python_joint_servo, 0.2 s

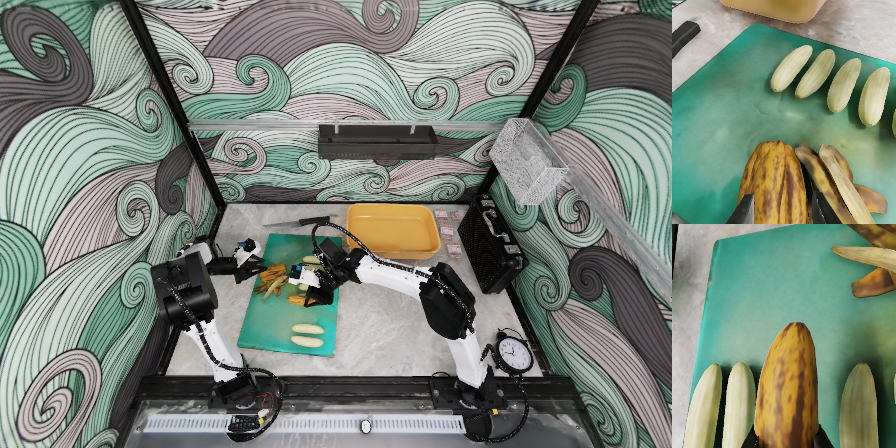R joints 52 122 94 -35 -33 -22, 238 146 92, -19 63 -75, 96 -4 -27, 25. L joints 25 112 70 -50 59 92, 366 312 90, 34 -79 -51, -92 -40 0, 30. Camera -134 62 892, 65 0 -76, 0 -100 0
right.servo_j([0.905, 2.136, 1.640, -0.614, -0.576, -0.386])
right.gripper.move(0.025)
left.servo_j([0.438, 1.955, 1.228, -0.876, 1.035, 1.604])
left.gripper.move(0.030)

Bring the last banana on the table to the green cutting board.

right.servo_j([0.908, 2.210, 1.621, -0.592, -0.649, -0.412])
right.gripper.move(0.023)
left.gripper.move(0.031)
